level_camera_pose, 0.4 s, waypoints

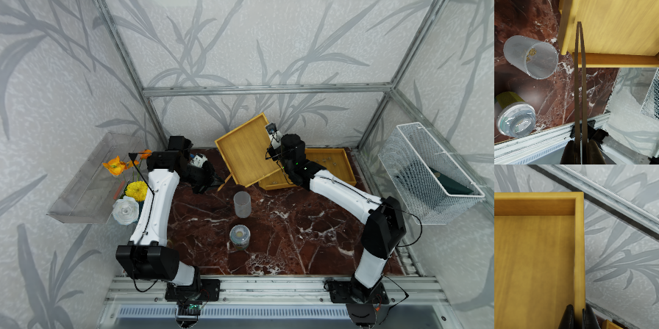R 98 558 610, -19 17 97, 88 -42 24, 9. L -114 591 415, 65 72 23, 66 -69 30, 8. Camera 888, -3 76 64, 100 3 0
R524640402481517597588458524009 L472648354565572523566431530008

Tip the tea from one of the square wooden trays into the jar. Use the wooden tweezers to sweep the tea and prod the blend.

R539652405473539588584466541000 L472648354565572523566431529000
